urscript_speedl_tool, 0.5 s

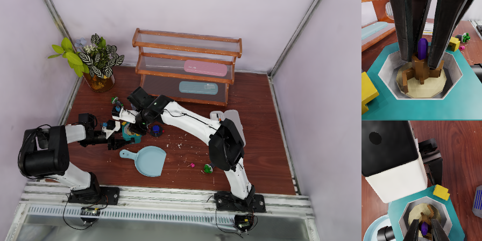R -185 729 392, -58 82 7, 15 3 99, 14. L -212 793 388, 95 25 20, 21 0 -98, 58. Camera 883, 2 86 51, 100 -2 0

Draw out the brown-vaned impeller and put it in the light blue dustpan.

speedl(in_tool([0.000, -0.003, -0.012, 0.01, -0.03, 0.01]), a=5) # right
rq_move(255) # right
speedl(in_tool([0.000, 0.001, 0.002, -0.01, 0.00, 0.01]), a=5) # left
rq_move(209) # left
